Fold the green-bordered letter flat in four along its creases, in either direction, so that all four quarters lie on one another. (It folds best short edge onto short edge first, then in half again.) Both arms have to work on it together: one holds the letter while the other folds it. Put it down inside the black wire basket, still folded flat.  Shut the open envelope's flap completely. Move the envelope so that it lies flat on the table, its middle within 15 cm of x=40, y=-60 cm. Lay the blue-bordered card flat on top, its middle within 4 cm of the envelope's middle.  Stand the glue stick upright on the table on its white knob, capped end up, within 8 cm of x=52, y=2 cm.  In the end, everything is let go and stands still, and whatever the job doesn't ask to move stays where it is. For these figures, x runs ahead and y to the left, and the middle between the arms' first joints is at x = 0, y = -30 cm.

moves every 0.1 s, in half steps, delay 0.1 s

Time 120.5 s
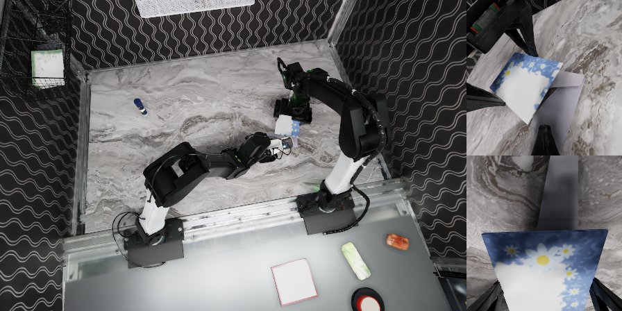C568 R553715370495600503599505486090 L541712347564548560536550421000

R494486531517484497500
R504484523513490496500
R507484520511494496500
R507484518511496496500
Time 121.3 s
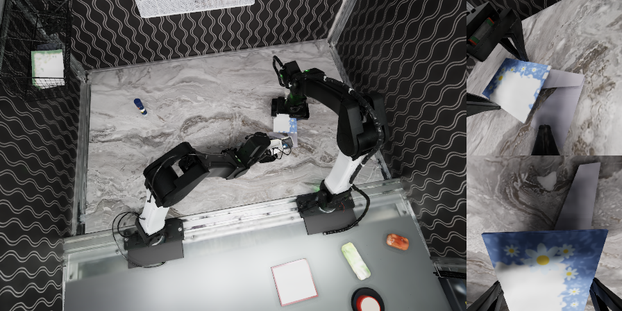C568 R552715373496600508600504494090 L541712347564548560536550421000

R502490502
R500492500
R500492500
R500492500
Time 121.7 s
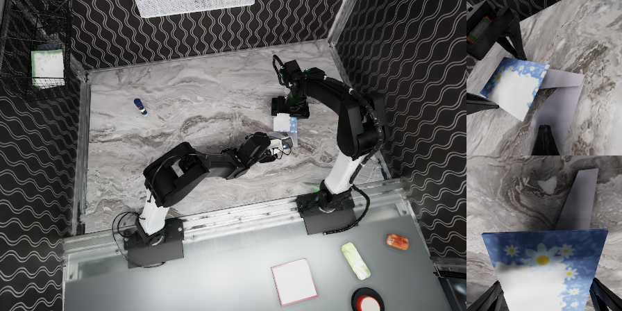C568 R552714374496600509600504494090 L541712347564548560536550421000

R500496500
hold
hold
hold
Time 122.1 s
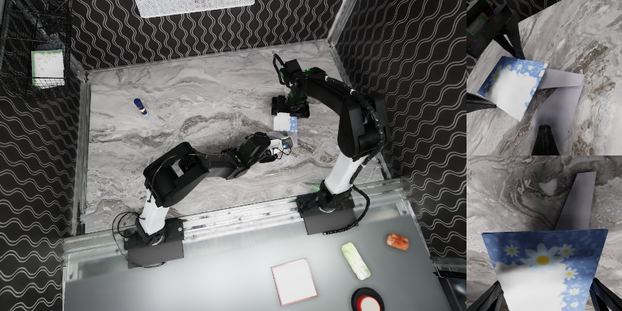C568 R552713374496599510600505494090 L541712347564548560536550421000

R498534498492500497500 L511506508
R496566497483500493500 L523510517
R498574498481500492500 L536520539
R501576496479502492500 L546524559
R501556496485502493500 L545526567
R500544500489502496500 L538528568
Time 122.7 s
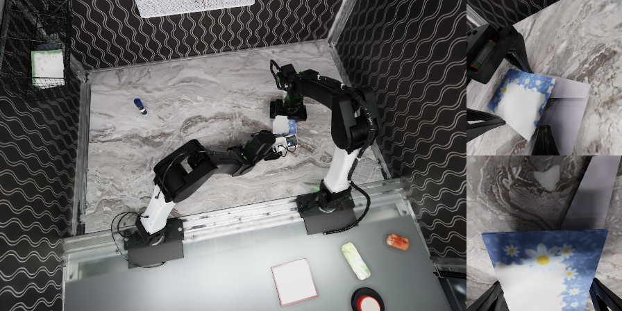C568 R552722373499600502600501494090 L548716354564548560537550422000

R500534500491502496500 L525530551
R503530496492500497500 L518530534
R503524494492500497500 L511532516
R503520494492502497500 L509528508
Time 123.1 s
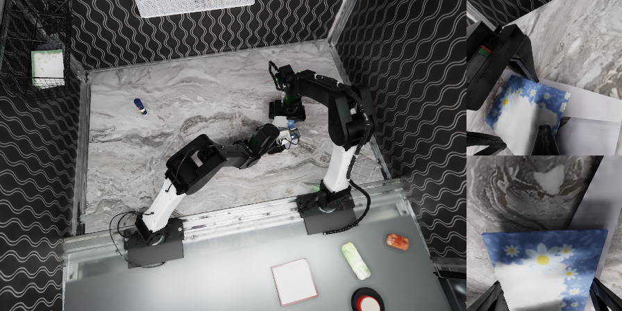C568 R551724374499600501600501494090 L551722360563549561537550422000

R503520492492502497500 L507524507
R501520492492502499500 L505532507
R501520492492500499500 L503530505
R501518492494500499500 L501530504497504504500
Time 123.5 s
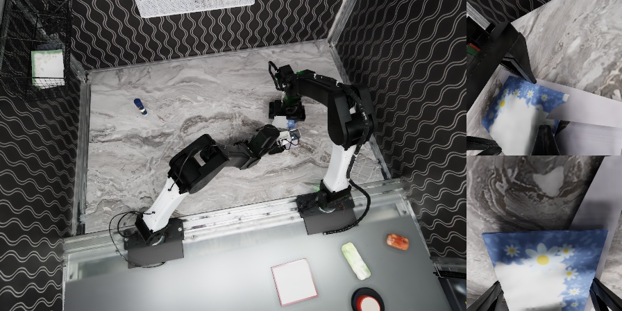C568 R552724374500600500600500494090 L552722360564546562538550423000

R501514492 L498530502495504505500
R499512492 L498530502495504507500
R499514492 L498530502495504507500
R499512492 L498530502497504508500
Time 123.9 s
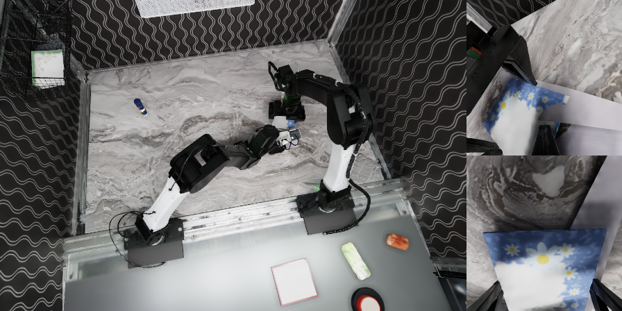C568 R552724374500600500600500494090 L552722361565545561538550422000

R501512492 L496530499495504507500
R501512492 L492530497495502507500
R501512492 L491528494495500507500
R501512492 L491528494495500507500
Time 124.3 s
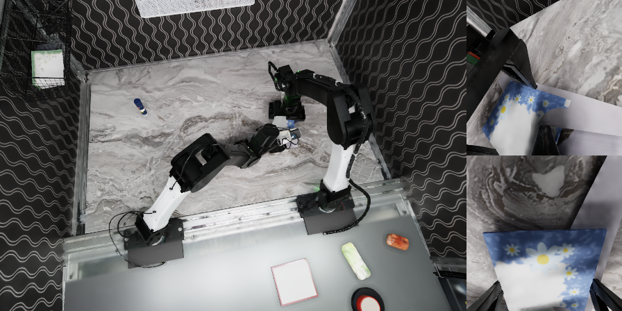C568 R552724374500600500600500494090 L553722361566545560537550422000

R499512492 L491528494495500507500
R499512492496500499514 L491528494495500507500
R499512492 L491528494495500507500
R501512492 L491528494495500507500
R501512492 L491528494494500509500
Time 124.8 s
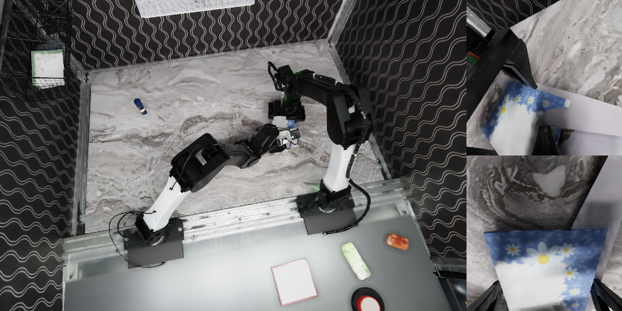C568 R551724374501600500600500494092 L553722361566545560537550422000

R501512492 L491528494494498509500
R501512492 L491526494495498507500
R501512492 L489528494494498509500
R501512492 L489526494495498507500
R501502492 L489526494495498507500
R499490492 L489526494495498507500
R501472494 L489526494495498507500
R501452496 L489526494495498507500
R501414506 L489526494495498507500
R502384513 L489526494495498507500
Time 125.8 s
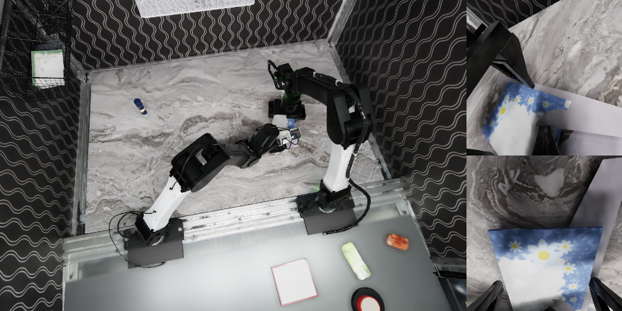C568 R551720375501600499600499494092 L553722361566544560537550422000

R504378511 L489504494495498507500
R510388500 L489480492495498507500
R515416484490500498500 L478466476495498507540
R516434481490500498500 L469450460495498507540
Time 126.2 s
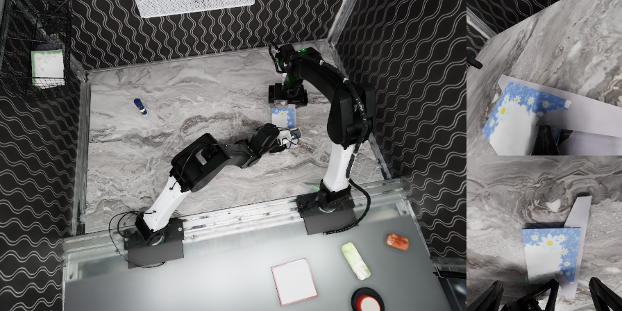C568 R550704381500600502600501494092 L553721362566545561537551422013

R514460478490500498500 L457446435495500507540
R512478480492498499500 L456438419498500502521
R510490481492498499500 L463430422500500498515
R508490487 L474428432503500494505
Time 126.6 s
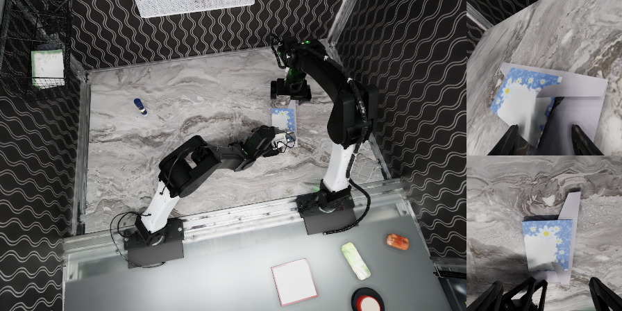C568 R551700380501600499600499494092 L544719352562553558533549419060

R508490491 L486424455506498489500
R505490493 L495408475511496482500
R505490497 L502408490512496480500
R502492498 L510408500514496478500
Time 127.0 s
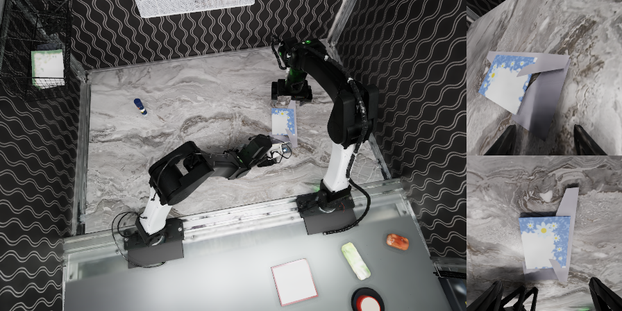C568 R552700379501600497600499494092 L540721344560559555529547417060

R500492498 L515408507515496476500
R500494500 L517410507515496476500
R498496500 L517410507515496476500
R498496500 L517410507515496476500
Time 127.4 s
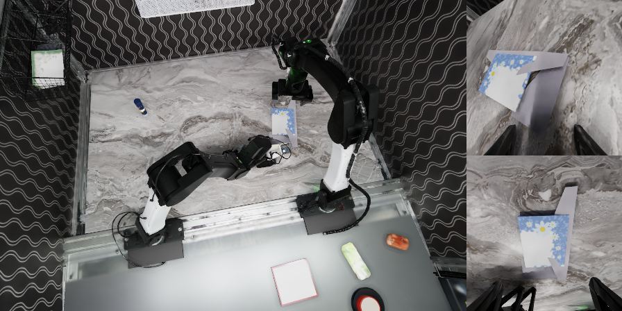C568 R552699378501600497600499495092 L539720344560558555530547417060

R498496500 L517414507514496478500
R500496502 L517426507514498480500
R500496502 L513450508511498486500
R500496502 L505478505505500493500
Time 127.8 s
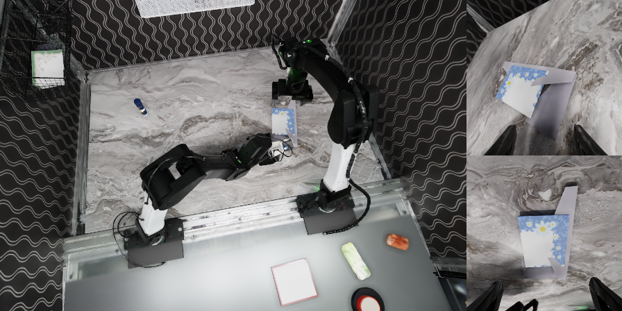C568 R552699378501600497600499495092 L542709345564549559535549421060

R500496500
R500496500 L498506500
R500496500 L500504500
R500496500
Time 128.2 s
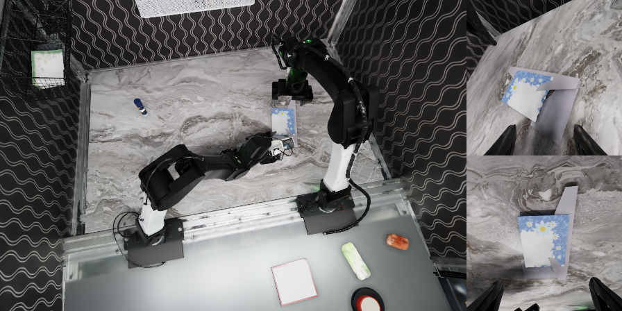C568 R552699378501600497600499495092 L542709345564548560536550421060

hold
hold
hold
hold
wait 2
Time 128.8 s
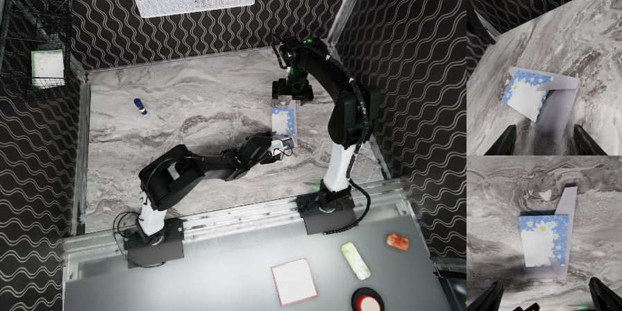C568 R552699378501600498600499495092 L542709345564548560536550421060

hold
hold
hold
hold
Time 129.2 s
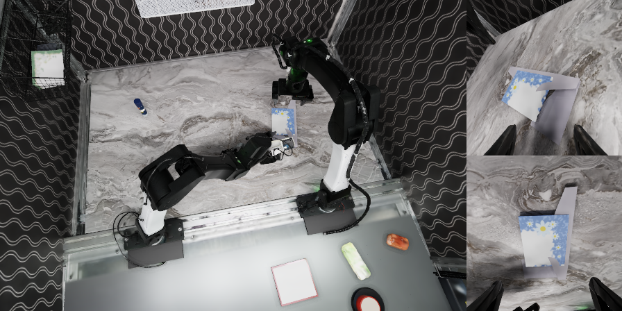C568 R552699378501600498600499495092 L542709345564548560536550421060

hold
hold
hold
hold
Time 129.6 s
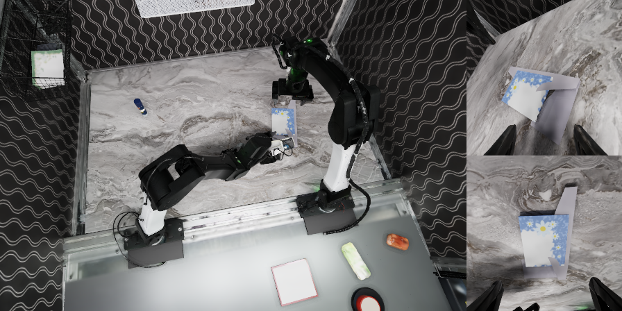C568 R552699378501600498600499495092 L542709345564548560536550421060

hold
hold
hold
hold
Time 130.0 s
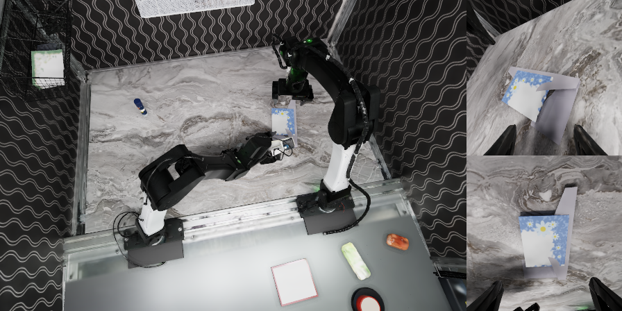C568 R552699379501600498600499495092 L542709345564548560536550421060

done
